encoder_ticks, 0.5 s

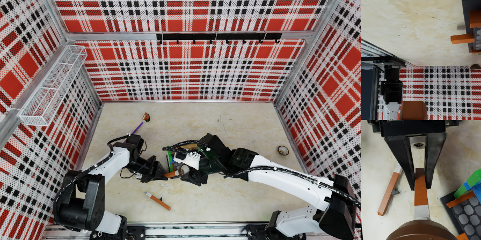R joints 55 82 65 -31 -18 -14, 186 41 202, 13 69 -71, 97 -23 -5, 55. L joints -10 85 48 -52 56 -93, 201 125 122, -15 -81 -57, 99 -17 -2, 14. Camera -121 64 886, 64 -1 -77, -1 -100 0
2674,2976,2785,1690,1846,1886,55,1931,3013,2596,1451,2681,991,14

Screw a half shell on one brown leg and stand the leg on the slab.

2672,2980,2788,1688,1838,2187,53,1930,3013,2596,1451,2684,991,0
